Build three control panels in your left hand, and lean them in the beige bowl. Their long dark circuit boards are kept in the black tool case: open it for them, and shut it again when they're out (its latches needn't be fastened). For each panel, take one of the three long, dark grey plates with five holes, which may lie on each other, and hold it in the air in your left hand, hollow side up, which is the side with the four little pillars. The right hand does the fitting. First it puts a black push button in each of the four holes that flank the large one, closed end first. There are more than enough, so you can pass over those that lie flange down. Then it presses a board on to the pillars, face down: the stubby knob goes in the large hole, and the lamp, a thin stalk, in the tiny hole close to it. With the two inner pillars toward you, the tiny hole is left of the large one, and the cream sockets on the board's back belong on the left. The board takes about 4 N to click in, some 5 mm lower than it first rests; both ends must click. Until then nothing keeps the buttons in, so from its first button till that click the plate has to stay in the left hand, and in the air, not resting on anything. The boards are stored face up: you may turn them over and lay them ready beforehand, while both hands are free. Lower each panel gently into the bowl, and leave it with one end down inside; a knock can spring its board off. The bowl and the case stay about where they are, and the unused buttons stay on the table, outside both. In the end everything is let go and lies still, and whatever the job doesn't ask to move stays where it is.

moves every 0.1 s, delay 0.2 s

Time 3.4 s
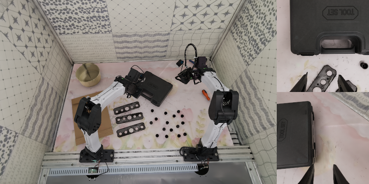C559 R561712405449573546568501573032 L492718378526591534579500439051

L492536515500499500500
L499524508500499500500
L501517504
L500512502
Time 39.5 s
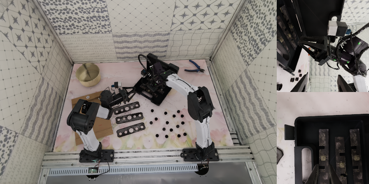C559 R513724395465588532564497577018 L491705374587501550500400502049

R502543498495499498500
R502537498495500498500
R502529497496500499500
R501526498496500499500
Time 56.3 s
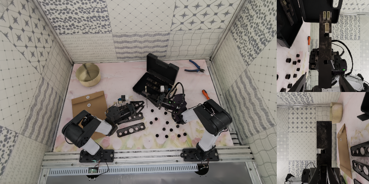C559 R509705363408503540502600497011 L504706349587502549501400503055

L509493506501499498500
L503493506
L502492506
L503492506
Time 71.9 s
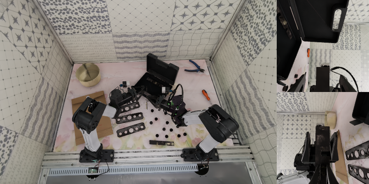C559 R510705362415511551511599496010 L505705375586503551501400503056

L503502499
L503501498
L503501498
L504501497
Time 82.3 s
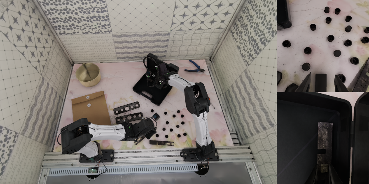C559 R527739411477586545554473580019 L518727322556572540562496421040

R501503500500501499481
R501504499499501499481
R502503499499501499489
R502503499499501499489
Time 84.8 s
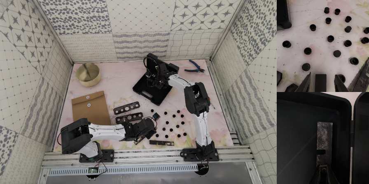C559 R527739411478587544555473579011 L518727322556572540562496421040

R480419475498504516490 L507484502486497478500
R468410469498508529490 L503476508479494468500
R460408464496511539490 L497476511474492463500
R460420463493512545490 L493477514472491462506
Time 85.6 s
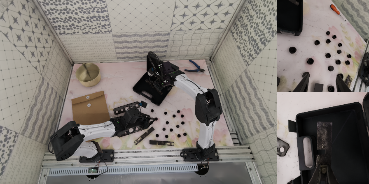C559 R521719390456585528571514569011 L514717333578551536562447442045

R475435488493513550490 L489467516475492458511
R475430489495512551490 L488466516476492457506
R476428490496512551490 L486469517476493458500
R478427488496512551490 L484476516476493460500
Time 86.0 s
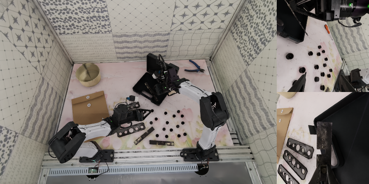C559 R517719381433570523571553546011 L509710341587528540543416466055

R480425487497511551490 L483478516476492462500
R483422486499511551490 L486489510481494472500
R486420484500511552490 L489499506485496482500
R487424480500511550490 L493503501490499489500
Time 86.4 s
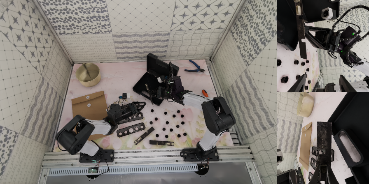C559 R515717375416546529552583519011 L504705349587508548514401491056

R487428475499510549490 L496505498494500494500
R488448476500507537490 L497505495496501496500
R490470479499504525490 L498507494497502498500
R494470489504502517490 L498508494497502499500
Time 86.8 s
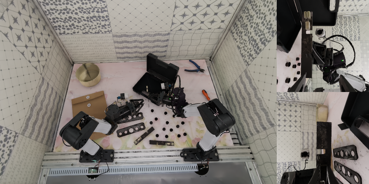C559 R512713367409520537520598498011 L502704351586502551502400499056

R496465496509501512490 L498509494497502500500
R497460500512501510490 L499508495497501500500
R497462500513500508490 L500504496
R497465499513499507490 L500502498
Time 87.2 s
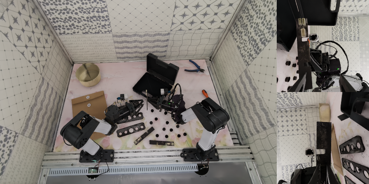C559 R510714363409513540509599488011 L502705350586502551501400501056

R496466498513498507490
R497468498511498506490
R497473498510499505490
R498479499507499504490
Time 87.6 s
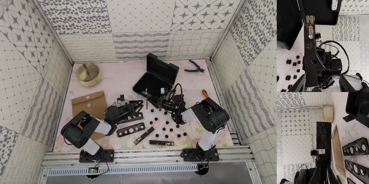C559 R510711364409509541506599491011 L501705350586502551501400502056

R499489499504499502490
R499497500
hold
hold
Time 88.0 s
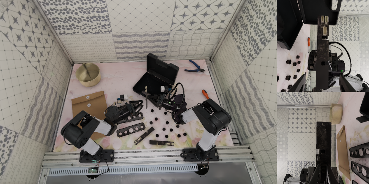C559 R510706363409503541502600499011 L501705350586502551501400502056

L507509500498501507500
L513518500497502514500
L519512501499503515500
L524498502503503512500
R500502500 L517490503505501507500
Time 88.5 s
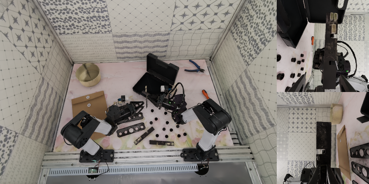C559 R509705363409502541502600499011 L503709349587509548507400505056

R500502500 L509488504505500502500
R498503498 L507488502504501500500
R498502498 L507488501504501500500
R498502498 L507488501504501500500
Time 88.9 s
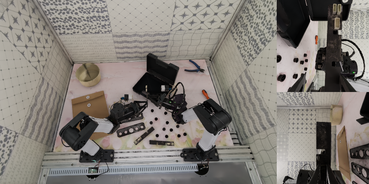C559 R510705364409502542502600499011 L507709349587514548513401504056

R498501498 L507487501504501500500
R498500498 L507487501504501499460
R498500498 L507486501504501499460
R498498498 L506491500503501500477
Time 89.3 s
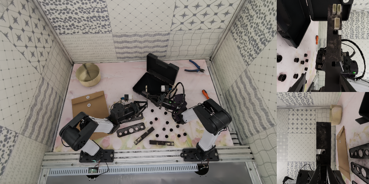C559 R510706364409503542503600498011 L507709350587514548513401504047

R498497498 L505497498
R498497498 L505497498
R498497498 L505497498
R498497498 L505497498
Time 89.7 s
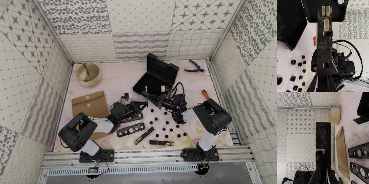C559 R510706364409504542503600497011 L508707350586512549513401502016

R498497498 L505497498
R498497498 L505497498
R498497498 L505497498
R498497498 L505497498
R498497498 L504497498
R498497498 L505497498
R498497498 L505497498
R498497498 L505497498
R498497498 L499496498
R498497497 L494496498
R498497497 L490495498501503500519
R499497498 L487495498501502499519
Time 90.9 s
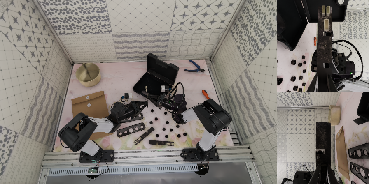C559 R510706364409504542503600497011 L508707351586513549514401502016

L488497498501502499532
R504499504 L488501498500501500522
R505500505 L489505499499500501512
R504500505 L491506498
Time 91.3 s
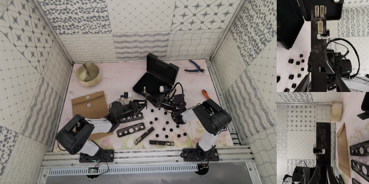C559 R508705362408503539503600499011 L506704350588510546512401499049

R503501504 L492507499
R503501504 L492508499
R502501503 L492507500
R502501502 L492507500
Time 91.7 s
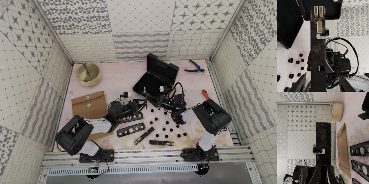C559 R508705362408503539502600499011 L506703350589510545512401499055

R501501501 L493506500
L496503500
L498501500
hold
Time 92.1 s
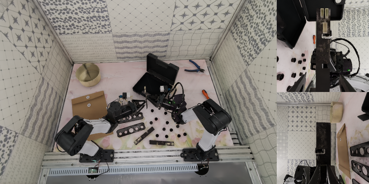C559 R509705362408503539502600499011 L504705350588512546513401500055

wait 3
L503500503501496500500
L506499506501492500500
L511499504501492500500
L515500502501493499500
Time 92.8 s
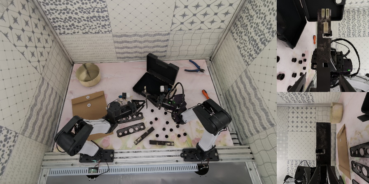C559 R509705363408503540502600499011 L504705350587512547513401500055

L512500503501496499500
L508499504501497499500
L505495506501498498500
L505493505501498498500
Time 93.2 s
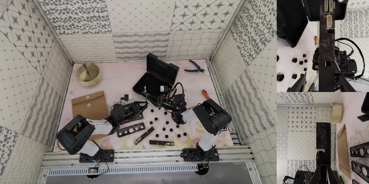C559 R509705363408503540502600499011 L507707348586514550515401501055

L506493505501498497500
L506493505501498498500
L506493505501499497460
L505493505501499498460
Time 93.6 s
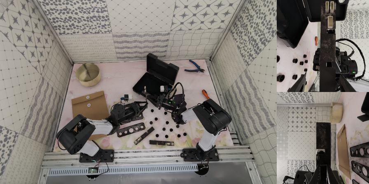C559 R509705363408503540502600499011 L507707348585514550515401501055

L505494505501499498477
L503499504499498499492
L503499503500498499492
L501499502500499499492
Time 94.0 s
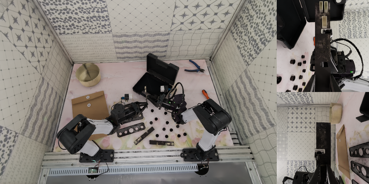C559 R509706363409503540503600498011 L508706349586512550514401499024

L500499502
R499499499
R499499498
R498499498
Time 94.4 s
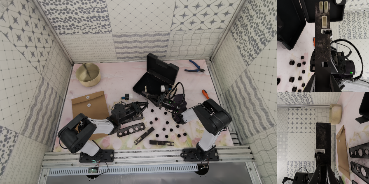C559 R510706364409503541503600498011 L509706349585512551514401500024

R499499498
R499499499
R499499499
R499499499
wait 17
R499501499500500500515
R499501499500500500515
R499501499500500500512
R501501501 L501502499
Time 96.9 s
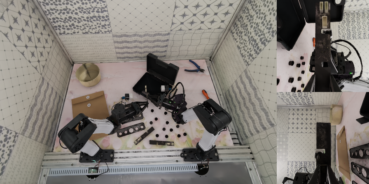C559 R510705363409503541502600499018 L509705350585511552513401499024

R502502502 L501502499
R502502502 L501502499
R513511492500497495500 L501502499
R525520482501493490500 L501502499
R544524489509490479500 L498501497
R558522504518491470500 L496499496
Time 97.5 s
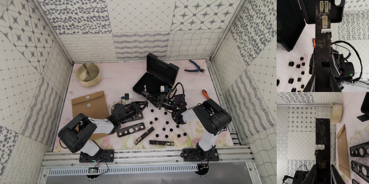C559 R510706361408503538503600499024 L508706350585511552513401500024

R564511520527492466500 L493498494
R562506524530492464500 L491498493
R561505526530492463500 L490503491500501503490
R561507525529493462500 L491510490499502505490
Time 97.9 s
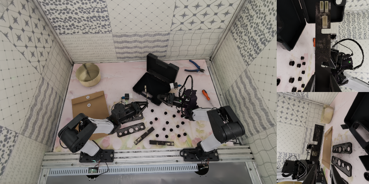C559 R528706366409518537527594521024 L508705350585511551513401500024

R562506527528493461500 L497522488502509515490
R561501529528494461500 L502530487506515524490
R560497534527494462524 L507530489511522531490
R559498539525496462524 L512524492516527534490
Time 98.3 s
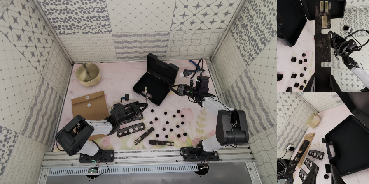C559 R547701379417534545555566552024 L508707347587516547519402499024

R558495542523498463532 L512520494518529536490
R557490544523499464520 L510524493518530538490
R548490537517501472520 L508530493516529540490
R540491530511502480510 L506532492515529541490
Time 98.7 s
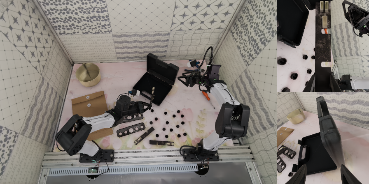C559 R563693395429543555568523569062 L514709348589535531543413476024

R527501514503503488506 L506531491515530541490
R518507505498503493500 L506529493516530541490
R512511499496503496500 L506530497517529541490
R511510498495503498500 L506531501517528542490
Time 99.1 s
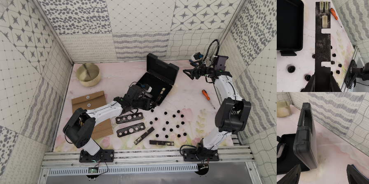C559 R572687405437545563570498571077 L521711350579559516558437448024

R510509499495503499500 L511534505517528542490
R510509499495503499500 L515536509516528542490
R509508499495503499500 L524539516515525539490
R506505499497502499500 L530541520514523536490
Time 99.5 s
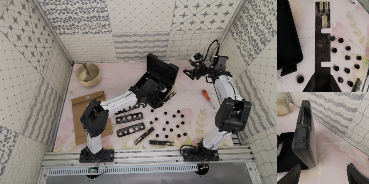C559 R574689405438547563570497571077 L533716355556582510554473420024

R503501499 L528541519511517526490
L524539517508512519490
R500498501 L507533509504506513490
R500498501 L501525506502502508490
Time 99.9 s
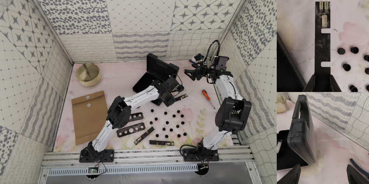C559 R575691404440549563572499570077 L549725362541590512541494409024

L492517500500500506490
L493511500500500505490
L493510499500500505490
L493510499500500505490
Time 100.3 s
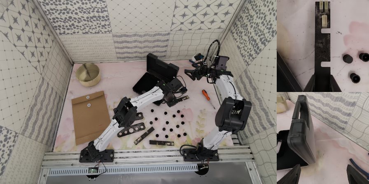C559 R575690405440549563572499570077 L552731364537592513538497408024

L493510499500500504490
L493510499500500504490
L493510499499500504490
L494509498499500504490
L495508498499500503490
L496505498
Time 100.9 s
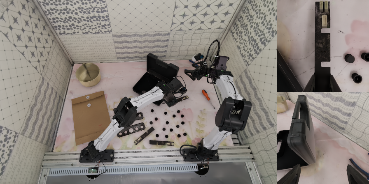C559 R575690405440549563572499570077 L551731364536592514539499408024

L498503499
hold
hold
hold
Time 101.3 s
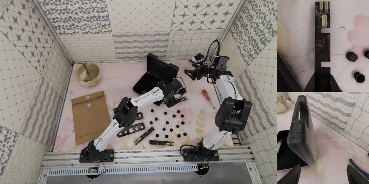C559 R575690405440549563572498570077 L550733364533593513539499408024

L503504501501500499490
L505509501501500498490
L504515501
L504516500501500498490
L504510501501500498490
L504503501
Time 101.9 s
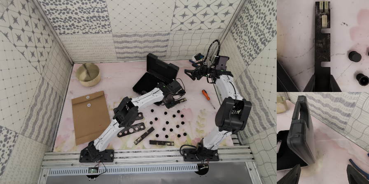C559 R575690405440549563572498570077 L549737363532594512539499408024

L502501500
hold
hold
L500500498
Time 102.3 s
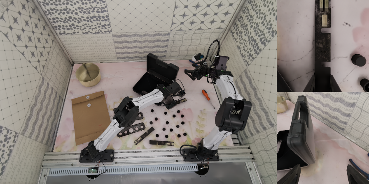C559 R575690405440549563572498570077 L550739364534593513539499408024

L500500498499500501517
L499500498499500501517
L499500498499500501513
hold
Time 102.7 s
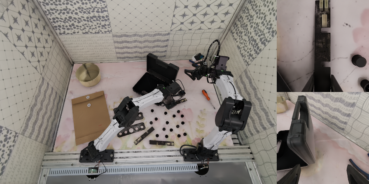C559 R575690405440549563572498570077 L550739364534593513539499408033

L502499500
L502498500
L503492502501500498500
L504486503502500497500
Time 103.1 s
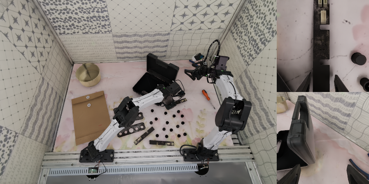C559 R575690405440549563572498570077 L549740363533594512538499408040

L505477504503500495500
L505468505504500494500
L508454508507499491500
L511440512509498487500
L503430512512494484500
L494427512514490482500
L476427507514486482500
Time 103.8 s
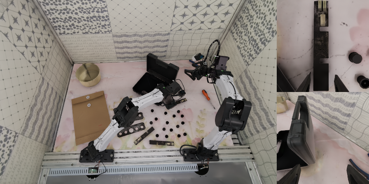C559 R575690405440549563572498570077 L550736363535593514539499408040

L467427506515483481500
L457431508515482481500
L453433511515483480500
L448444518515484481507
